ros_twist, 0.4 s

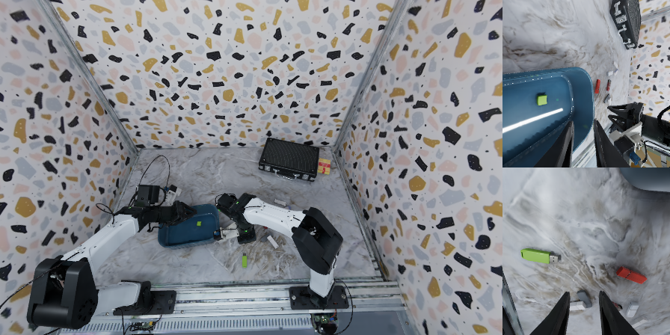R 206 -49 68, 0 -3 -100, 98 19 0, 33. L 281 161 127, 32 -71 -63, 3 -65 76, 27. Camera -102 -52 880, 63 -3 -78, -3 -100 1

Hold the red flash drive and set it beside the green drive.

right_twist: {linear: {x: 0.119, y: -0.010, z: -0.011}, angular: {x: -0.02, y: -0.02, z: -1.92}}
right_gripper: {position: 0.034}
left_twist: {linear: {x: 0.000, y: 0.001, z: -0.001}, angular: {x: 0.01, y: 0.00, z: 0.00}}
left_gripper: {position: 0.027}
